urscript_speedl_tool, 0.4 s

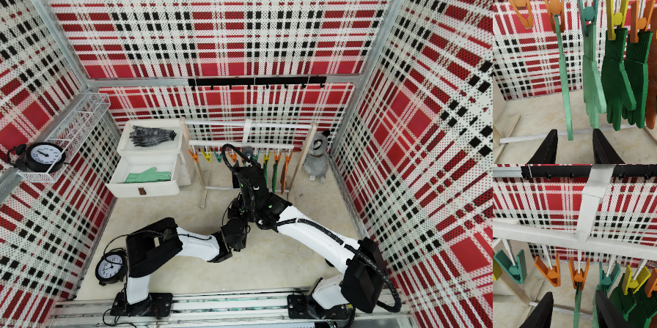R -8 550 498, -15 16 97, 99 1 15, 41. L -7 700 456, 13 -2 99, 99 8 -13, 32. Camera 885, 0 75 67, 100 0 0

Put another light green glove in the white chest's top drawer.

speedl(in_tool([0.000, 0.000, 0.000, 0.00, 0.00, 0.00]), a=5) # right
rq_move(135) # right
speedl(in_tool([-0.001, -0.012, 0.047, 0.08, 0.01, -0.04]), a=5) # left
rq_move(163) # left
